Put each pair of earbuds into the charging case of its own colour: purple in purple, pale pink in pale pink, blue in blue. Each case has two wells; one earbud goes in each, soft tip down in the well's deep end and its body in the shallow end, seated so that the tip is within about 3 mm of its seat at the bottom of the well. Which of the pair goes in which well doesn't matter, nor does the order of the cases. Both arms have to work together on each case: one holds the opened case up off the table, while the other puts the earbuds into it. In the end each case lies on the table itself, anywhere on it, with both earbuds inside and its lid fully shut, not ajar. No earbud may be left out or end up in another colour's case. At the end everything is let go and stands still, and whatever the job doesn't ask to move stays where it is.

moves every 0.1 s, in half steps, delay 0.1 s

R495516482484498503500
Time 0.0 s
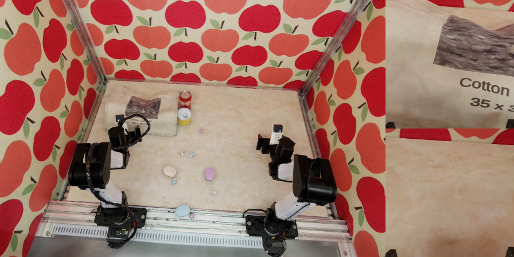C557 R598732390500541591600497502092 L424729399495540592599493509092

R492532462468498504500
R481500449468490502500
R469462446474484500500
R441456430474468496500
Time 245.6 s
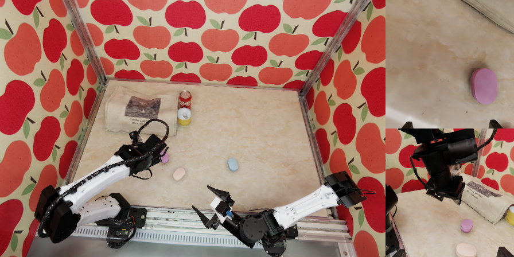C557 R509691307419505559558489581077 L452716351492586551588482544062

L475472484
L490480493
L500486500
L502486502
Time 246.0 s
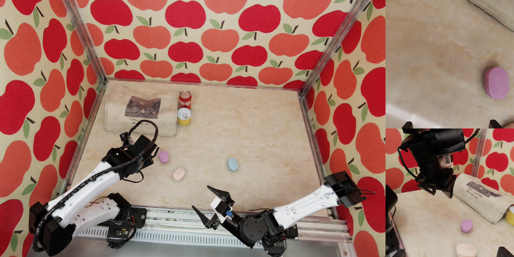C557 R509691307419505559558489581077 L447713348491586551588483544062

L504486504
L504486506
L504486506
L502490504
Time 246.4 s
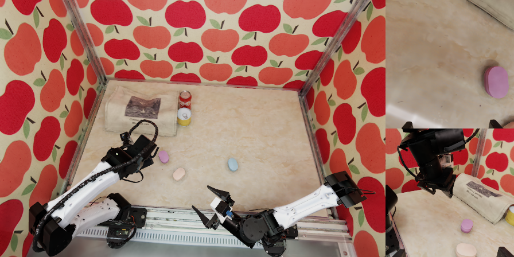C557 R509691307419505559558489581077 L447712348492585551589483542062

L502494504
hold
hold
hold
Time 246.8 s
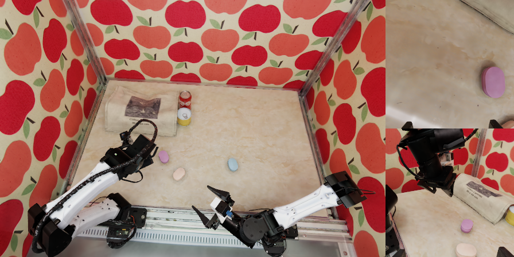C557 R509691307419505559558489581077 L447712348493585552589482542062

hold
hold
hold
hold
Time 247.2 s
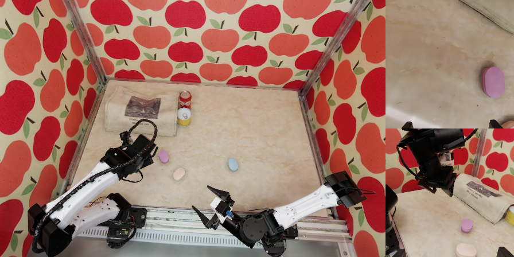C557 R509691307419505559558489581077 L447711348493585552589482542062

hold
hold
hold
hold
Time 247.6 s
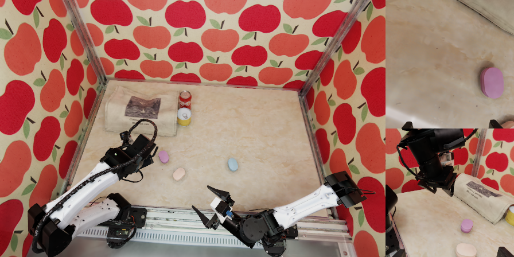C557 R509691307419505559558489581077 L447711348493585553589481542062

hold
hold
hold
hold
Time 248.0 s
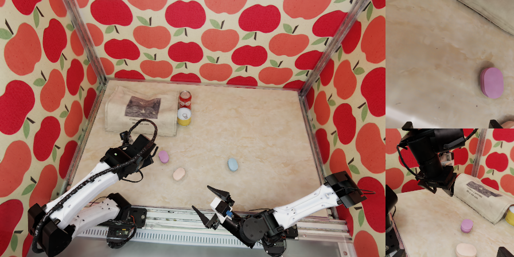C557 R509691307419505559558489581077 L447711348493585553589481542062

done
